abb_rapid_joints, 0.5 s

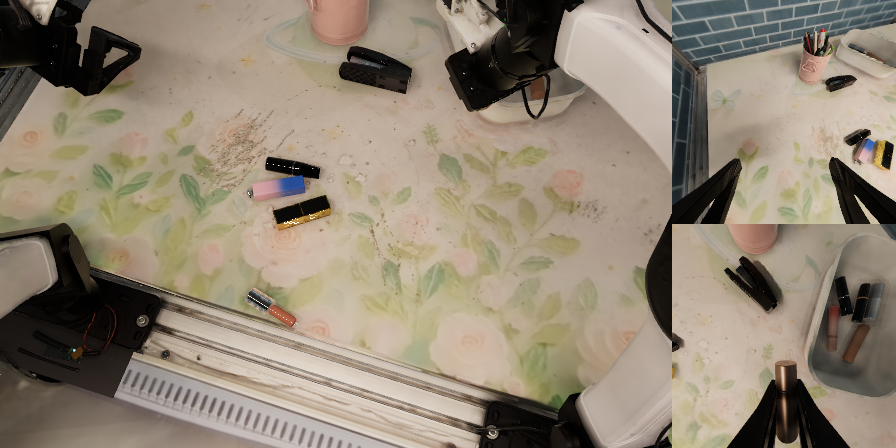R joints 30 105 84 -45 -2 -17, 379 -90 119, 34 23 -91, 70 -71 9, 20. L joints 28 55 45 -41 36 35, 268 336 187, 73 -27 -63, -34 -94 1, 92. Camera -94 -62 694, 39 12 -91, 30 -96 0
T_ROB_R: MoveAbsJ [29.7,104.6,83.8,-44.9,-1.6,-16.7], vmax, fine, tool0;
T_ROB_R: g_MoveTo 19.9;
T_ROB_L: MoveAbsJ [27.8,54.5,45.2,-41.4,36.1,34.5], vmax, fine, tool0;
T_ROB_L: g_MoveTo 91.7;

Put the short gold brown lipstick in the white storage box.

T_ROB_R: MoveAbsJ [16.8,126.2,105.2,-43.5,-5.4,-27.6], vmax, fine, tool0;
T_ROB_R: g_MoveTo 0.0;
T_ROB_L: g_MoveTo 91.6;
